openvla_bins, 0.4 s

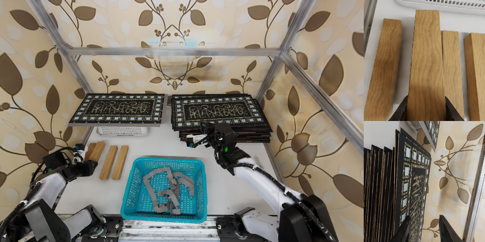R 100 30 720, -34 -45 83, -13 -85 -51, 35. L -457 221 757, 6 2 100, 100 -8 -6, 36. Camera 798, -1 -64 -77

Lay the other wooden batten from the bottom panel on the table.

128 128 128 128 128 128 94 129 153 157 129 127 129 55
